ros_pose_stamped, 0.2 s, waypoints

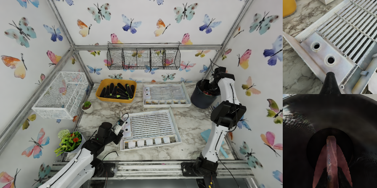R 509 -497 152, 35 -19 -91, -38 -93 5, 17. L 213 175 71, 56 -46 -69, -63 -77 0, 0. Camera -53 42 802, 63 0 -77, -1 -100 0
right_pose: {position: {x: 0.5091, y: -0.4966, z: 0.1517}, orientation: {x: 0.961, y: -0.182, z: 0.197, w: 0.063}}
right_gripper: {position: 0.0167}
left_pose: {position: {x: 0.2131, y: 0.1755, z: 0.0710}, orientation: {x: 0.866, y: -0.309, z: 0.370, w: 0.133}}
left_gripper: {position: 0.0000}

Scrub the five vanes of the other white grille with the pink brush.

right_pose: {position: {x: 0.5235, y: -0.4973, z: 0.1372}, orientation: {x: 0.963, y: -0.171, z: 0.206, w: 0.037}}
right_gripper: {position: 0.0000}
left_pose: {position: {x: 0.2093, y: 0.1786, z: 0.0653}, orientation: {x: 0.872, y: -0.310, z: 0.356, w: 0.129}}
